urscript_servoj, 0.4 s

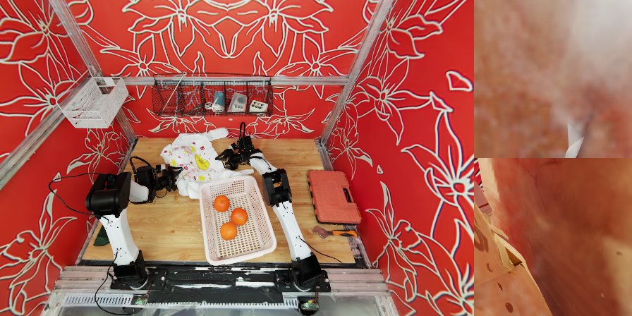R joints 20 162 139 -25 -57 49, 547 37 36, 7 91 -40, -6 -40 -91, 59. L joints 6 119 47 44 49 -70, 453 224 46, 65 -69 -30, 23 -20 95, 73. Camera -139 -67 871, 65 1 -76, 1 -100 0
servoj([0.3441, 2.8279, 2.4175, -0.4381, -0.9908, 0.8599]) # right
rq_move(93) # right
servoj([0.1013, 2.0812, 0.8195, 0.7714, 0.8638, -1.2182]) # left
rq_move(55) # left

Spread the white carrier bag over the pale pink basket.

servoj([0.3511, 2.8172, 2.3642, -0.3374, -1.0040, 0.9041]) # right
rq_move(90) # right
servoj([0.1015, 2.0738, 0.8163, 0.7772, 0.8647, -1.2199]) # left
rq_move(168) # left
